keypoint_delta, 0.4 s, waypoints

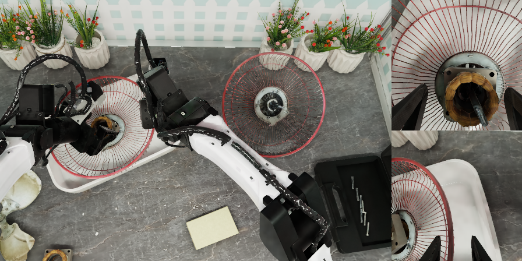R -81 753 420, -33 77 55, 94 21 27, 36. L -216 774 382, 47 74 48, 76 -7 -64, 83. Camera 867, 2 90 43, 100 -2 0

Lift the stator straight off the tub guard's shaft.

R498494503497497500488498499 L502508497497500500503502494
